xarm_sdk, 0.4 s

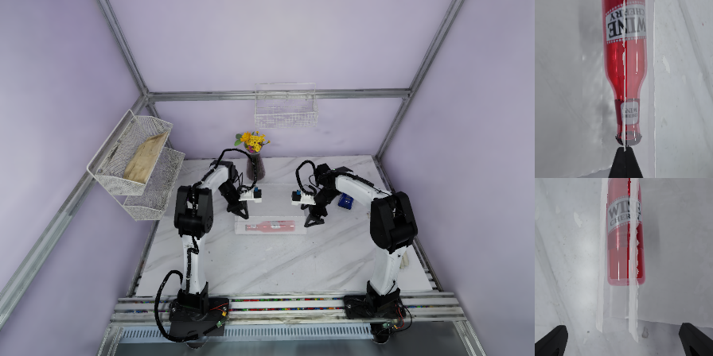R 316 -95 94, -17 52 -84, 98 1 -19, 93. L 330 153 77, -38 -45 -81, -91 3 41, 1. Camera -146 61 888, 65 0 -76, -2 -100 -1
right.set_servo_cartesian([316.3, -94.9, 93.8, -167.3, -30.5, 84.1])
right.set_gripper_position(842)
left.set_servo_cartesian([330.0, 153.1, 76.6, 153.0, -24.7, -79.6])
left.set_gripper_position(13)

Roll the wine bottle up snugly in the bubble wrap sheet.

right.set_servo_cartesian([317.1, -53.6, 62.4, -155.0, -29.7, 76.8])
right.set_gripper_position(850)
left.set_servo_cartesian([329.2, 153.8, 73.7, 152.2, -23.5, -78.3])
left.set_gripper_position(0)
